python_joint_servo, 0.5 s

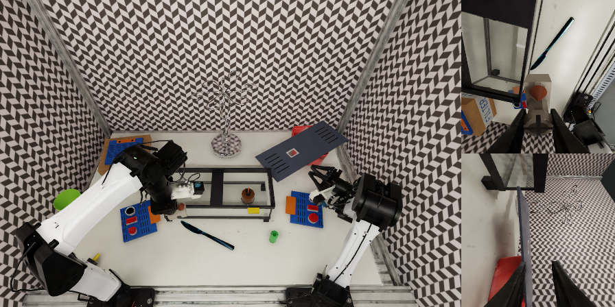R joints -30 126 47 85 -80 -85, 413 -350 123, 64 77 1, -2 1 100, 39. L joints -36 87 89 -86 -1 42, 222 149 216, 7 -4 -100, -97 -22 -6, 34. Camera -119 -37 889, 63 0 -78, 0 -100 -1
right.servo_j([-0.516, 2.191, 0.812, 1.492, -1.397, -1.486])
right.gripper.move(0.039)
left.servo_j([-0.628, 1.518, 1.545, -1.509, -0.016, 0.728])
left.gripper.move(0.034)

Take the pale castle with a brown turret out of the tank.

right.gripper.move(0.040)
left.servo_j([-0.971, 1.213, 0.891, -1.219, -0.019, 0.102])
left.gripper.move(0.028)
